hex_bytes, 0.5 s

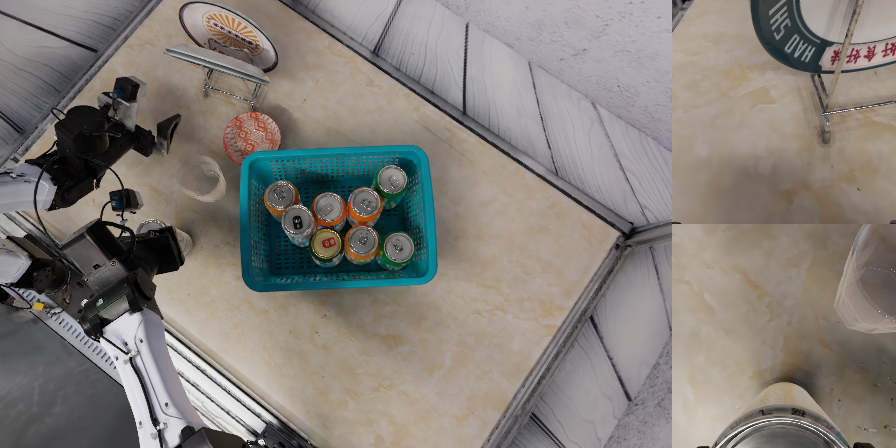R -324 830 131, -11 83 55, 98 0 20, 57. L -360 875 395, 41 48 77, 87 6 -50, 88. Camera 960, 0 98 18, 100 0 0

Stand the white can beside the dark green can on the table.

7F580080A800800800857800800800800800800000
